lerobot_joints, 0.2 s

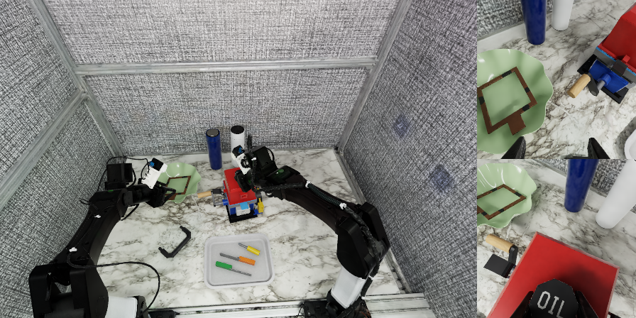R joints 33 100 83 -25 -2 -1, 413 -26 215, 61 43 -66, 58 -81 0, 32. L joints 5 81 62 -30 36 26, 374 239 208, 58 -54 -62, -61 -79 11, 50. Camera -124 6 885, 68 -3 -73, -5 -100 -1
{"right_j1.pos": 33.4, "right_j2.pos": 100.2, "right_j3.pos": 82.9, "right_j4.pos": -24.8, "right_j5.pos": -2.0, "right_j6.pos": -1.4, "right_grip.pos": 35, "left_j1.pos": 5.3, "left_j2.pos": 80.9, "left_j3.pos": 61.8, "left_j4.pos": -30.1, "left_j5.pos": 35.8, "left_j6.pos": 25.7, "left_grip.pos": 54}

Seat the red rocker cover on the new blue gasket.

{"right_j1.pos": 33.4, "right_j2.pos": 100.1, "right_j3.pos": 83.0, "right_j4.pos": -24.9, "right_j5.pos": -2.0, "right_j6.pos": -1.4, "right_grip.pos": 53, "left_j1.pos": 2.5, "left_j2.pos": 85.3, "left_j3.pos": 65.6, "left_j4.pos": -34.5, "left_j5.pos": 38.9, "left_j6.pos": 15.8, "left_grip.pos": 54}
